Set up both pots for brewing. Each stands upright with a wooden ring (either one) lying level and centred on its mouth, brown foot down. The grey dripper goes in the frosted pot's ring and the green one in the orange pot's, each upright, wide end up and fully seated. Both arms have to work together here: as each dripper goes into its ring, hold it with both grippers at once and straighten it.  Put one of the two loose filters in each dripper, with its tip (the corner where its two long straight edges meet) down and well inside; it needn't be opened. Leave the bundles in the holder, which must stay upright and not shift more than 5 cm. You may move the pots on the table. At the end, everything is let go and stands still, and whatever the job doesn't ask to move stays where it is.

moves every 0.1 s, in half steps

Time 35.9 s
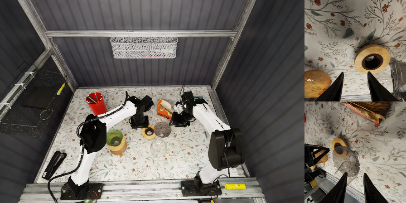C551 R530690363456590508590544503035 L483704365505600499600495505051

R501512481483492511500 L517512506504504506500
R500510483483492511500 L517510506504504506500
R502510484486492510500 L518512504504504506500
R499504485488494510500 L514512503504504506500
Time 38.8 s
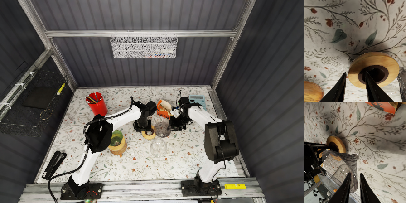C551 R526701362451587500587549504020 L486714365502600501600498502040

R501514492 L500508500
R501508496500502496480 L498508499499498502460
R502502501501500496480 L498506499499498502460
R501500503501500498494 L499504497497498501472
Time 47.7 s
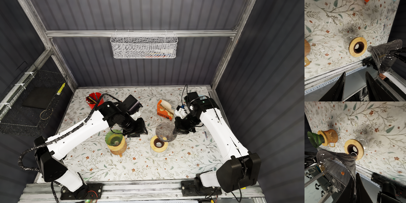C551 R528669339452587496587549505004 L490666336548588503588452503043

R477510500505510498496 L516504508
R475512497505508498496 L516506508
R477508500507506498496 L514506509
R481504506509506499496 L510506508
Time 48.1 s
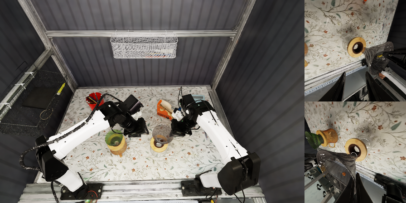C551 R524672337452588495588548503004 L491667336549587502587451503043

R485504507509506499496 L506502507
R487502506509506499496 L503496503
R485502505509504499496 L501494503
R485502505509504499496
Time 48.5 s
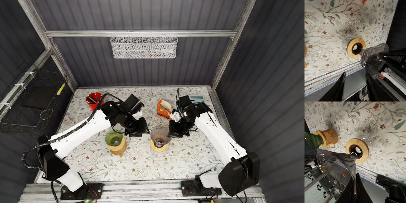C551 R521673336452588495588548502004 L492667337549587502587451502043

R489500507511504500496
R495496507511504500496
R499494508511504500496
R499492508511504500496
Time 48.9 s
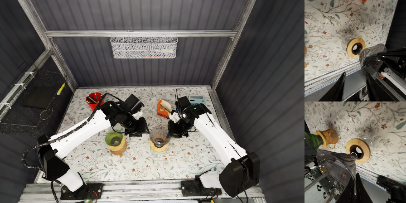C551 R520674336452588496588548502004 L492666337549587502587451502043

R499492508509504499496
R499494508509502499496
R500494506506502500496
R500496506
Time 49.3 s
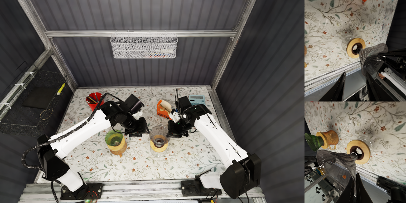C551 R520673337452588499588548502004 L492666337549587502587451502043

R500498504
hold
hold
hold
R499518502 L515522499
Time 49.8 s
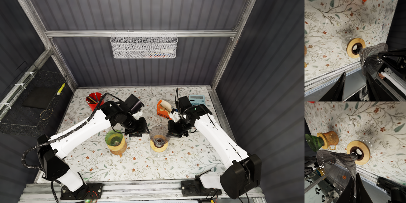C551 R520673337452588500588548502004 L492666337549587502587451502043

R497538501 L532542501
R497540501 L539562504
R499526504 L538574501
R497508507 L529568502
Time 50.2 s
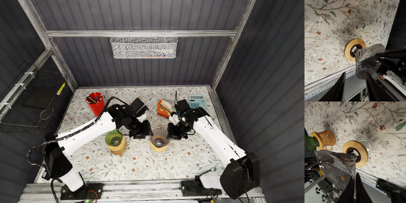C551 R520679337453588499588547502004 L497674337549587500587451501043

R495506507 L521546506
R499508504 L516532508
R499506502 L509524505501496503481
L503522503500496504481
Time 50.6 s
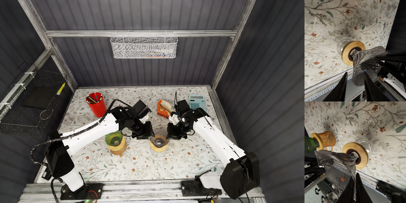C551 R520680337453588500588547502004 L499676338550586501586450501030

L500522500500496506489
L498518499500496504500
L498516499
L498516499
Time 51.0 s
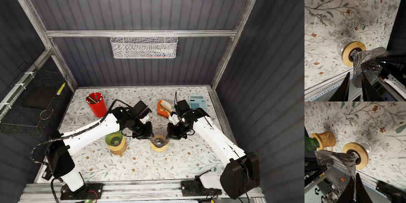C551 R520680337453588500588547502004 L499677338550587502587450501024

L499516497499496504476
L499512497499498504476
L498506499499498502492
hold
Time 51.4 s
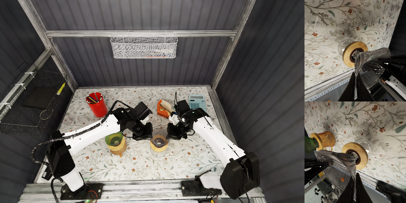C551 R520680337453588500588547502004 L499679338548587502587452502005

hold
hold
R496506499 L498510499
R496514499 L498518499
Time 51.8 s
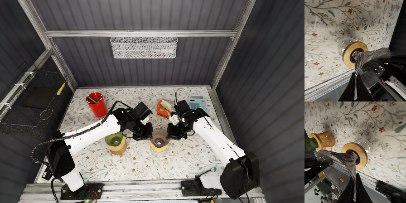C551 R520681337453588500588547502004 L499679338549587502587451502005

R496518499 L498522499
R496516500502500501496 L497520501
R495514502 L497518503501500498496
R495512502 L497516503
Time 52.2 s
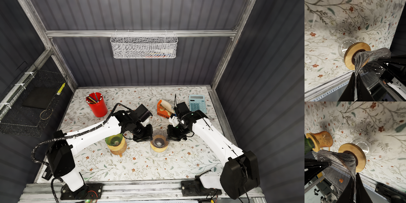C551 R521684337454589499589546502004 L500683337549587502587451502005

R495510502 L497514503
R495508502 L496510500
R495506502 L496510500
R495506502 L496510500
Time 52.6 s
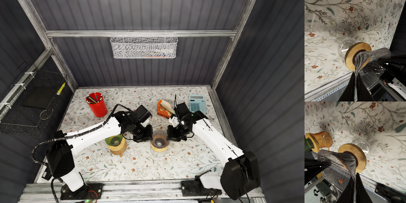C551 R521685337454589500589546502004 L500684337550587502587450502005

R495508502 L496510500
R495508502 L496510500
R495506502 L496510500
R495506502 L496510500
R495506502 L496510500
R495506502 L496510500
R497504501502498501496 L498506499
R500500500 L500500500498498499496
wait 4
R500500500503498499532 L499500502498498499532
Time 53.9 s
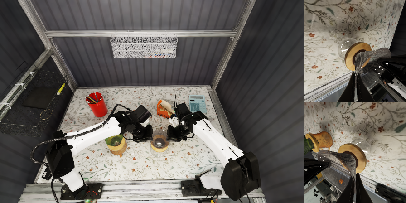C551 R521685337454589500589546502004 L500684337550587502587450501005

R500500500503498499532 L499500502498498499532
R503500499501500498522 L499500502500498500522
R504500495
R515482493 L489480500
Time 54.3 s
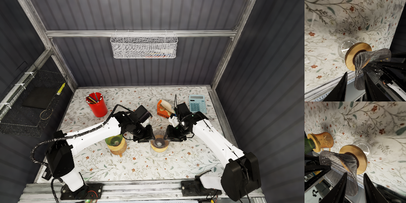C551 R520684338452588502588548504035 L500684337550587502587450503035

R526464493 L478460500
R537448505509494499500 L452440503508504501500
R540434519523488502500 L430418510516506502500
R534454528528484504500 L414416519527508502500
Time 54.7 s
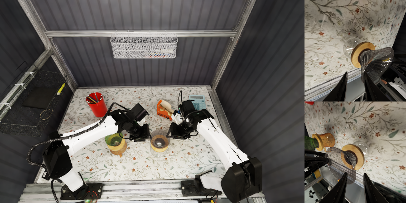C551 R525678339452587507587548509035 L493681338547588503588453503035

R527476531528480504500 L408424519532512501500
R520494537528480504500 L403446519533514504500
R512498530520484503500 L429474507523512507500
R509506533522486504500 L428488505522512510500
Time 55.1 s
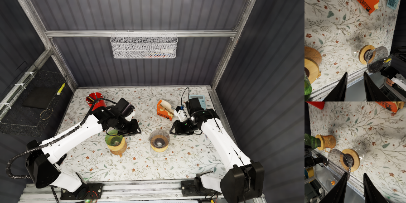C551 R528676344449585514585548522035 L481673342547587514588453496035

R507512537524484505500 L425490506526514510500
R511518545528484506500 L409486509531516509500
R507512537522488504500 L428478509528512506500
R506512541524486505500 L433474507531514508500
